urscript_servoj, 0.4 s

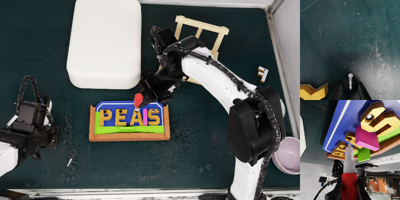R joints 28 117 93 -65 -41 88, 298 -23 119, -29 59 -76, -87 -49 -5, 23. L joints -14 72 23 -20 -4 -8, 233 261 14, 38 -2 -92, -7 -100 0, 26. Camera -5 5 860, 38 -7 -92, -3 -100 7
servoj([0.4884, 2.0432, 1.6301, -1.1312, -0.7141, 1.5313]) # right
rq_move(193) # right
servoj([-0.2369, 1.2505, 0.4085, -0.3421, -0.0619, -0.1466]) # left
rq_move(184) # left

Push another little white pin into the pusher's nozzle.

servoj([0.4866, 2.0555, 1.6306, -1.1271, -0.7164, 1.5290]) # right
rq_move(255) # right
servoj([-0.2369, 1.2505, 0.4101, -0.3421, -0.0619, -0.1483]) # left
rq_move(255) # left
